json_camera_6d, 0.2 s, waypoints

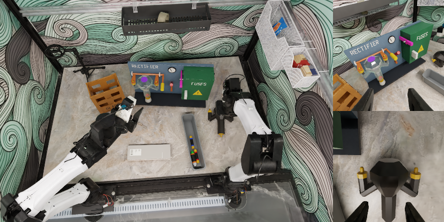R 279 1 992, 4 18 98, 100 5 -5, 49. L -122 -17 795, 48 -63 62, 84 54 -9, 49. Camera 992, -1 -46 -89
{"right": {"position": [0.279, 0.001, 0.992], "rotation": [0.057, -0.982, 0.182, 0.998, 0.049, -0.048], "gripper": 0.049}, "left": {"position": [-0.122, -0.017, 0.795], "rotation": [0.275, -0.558, -0.783, 0.836, 0.541, -0.092], "gripper": 0.049}}

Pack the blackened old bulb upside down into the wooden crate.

{"right": {"position": [0.279, 0.036, 0.991], "rotation": [0.055, -0.944, 0.325, 0.998, 0.044, -0.041], "gripper": 0.049}, "left": {"position": [-0.122, -0.017, 0.795], "rotation": [0.275, -0.559, -0.783, 0.836, 0.541, -0.092], "gripper": 0.050}}
